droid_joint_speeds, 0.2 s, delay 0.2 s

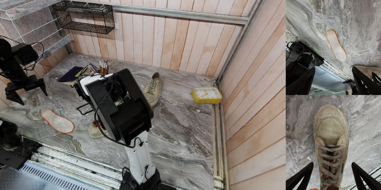R joints 55 104 73 -61 14 104, 213 -72 68, 16 -17 -97, -76 -65 -1, 93. L joints -7 71 62 -84 5 -58, 169 273 156, -7 -7 -99, 78 -62 -1, 92. Camera -103 -319 636, 65 20 -73, 29 -96 0

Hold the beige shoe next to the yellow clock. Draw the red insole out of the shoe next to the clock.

[-0.09, -0.43, -0.28, 0.69, 0.13, -1.41, 0.11, -0.37, 0.02, 0.00, 0.15, -0.03, 0.06, 0.02]
